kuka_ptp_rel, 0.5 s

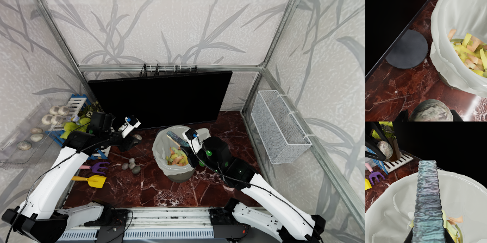R joints 47 51 61 -33 0 0, 211 -78 337, 63 67 -39, 73 -69 0, 23. L joints -18 70 79 -59 24 23, 273 147 305, 45 -56 -69, -77 -63 1, 40. Camera -122 -65 894, 65 -1 -76, -1 -100 0

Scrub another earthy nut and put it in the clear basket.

R: GRIP(0.0)
L: PTP_REL {A1 -23.18, A2 8.54, A3 18.84, A4 5.76, A5 -16.05, A6 -16.93}
L: GRIP(0.0)
